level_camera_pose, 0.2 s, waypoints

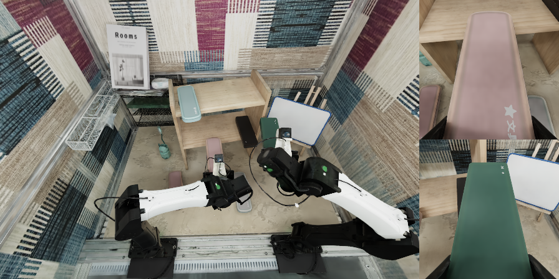R 220 525 374, 9 46 88, 100 -2 -9, 69. L 16 668 373, -9 51 85, 100 3 8, 74. Camera 897, -2 77 64, 100 2 0
R555631343509546588600498491069 L504667343491551585600503508074

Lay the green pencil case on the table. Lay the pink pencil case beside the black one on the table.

R562637342519544588598500479027 L501668339492547588600502508033
